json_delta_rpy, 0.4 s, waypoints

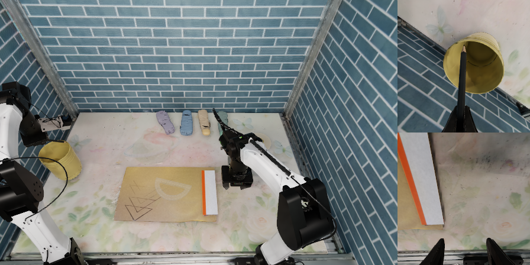R 246 -215 119, -1 0 -100, -2 -100 0, 50. L 369 470 237, 22 21 -95, -82 -49 -29, 6. Camera -140 -72 862, 66 -2 -75, -2 -100 1

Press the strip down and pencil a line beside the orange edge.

{"right": {"position": {"x": 0.2, "y": 0.1, "z": 0.2}, "rotation": {"roll": 0.0, "pitch": 0.0, "yaw": 0.1}}, "left": {"position": {"x": 6.8, "y": 5.2, "z": -87.4}, "rotation": {"roll": 2.6, "pitch": 17.1, "yaw": 4.1}, "grip": 0.00}}
